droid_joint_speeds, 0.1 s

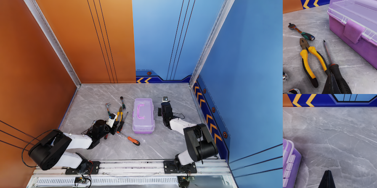R joints 15 87 36 14 15 9, 395 -241 94, 82 -4 -57, -3 -100 2, 0. L joints -31 83 14 43 6 1, 286 114 61, 71 -54 -45, -59 -81 3, 0. Camera -131 -65 883, 65 0 -76, -1 -100 0

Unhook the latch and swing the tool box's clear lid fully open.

[0.14, 0.09, 0.26, -0.34, -0.02, 0.12, 1.00, -0.42, 0.25, 0.15, 0.08, -0.05, -0.02, 1.00]
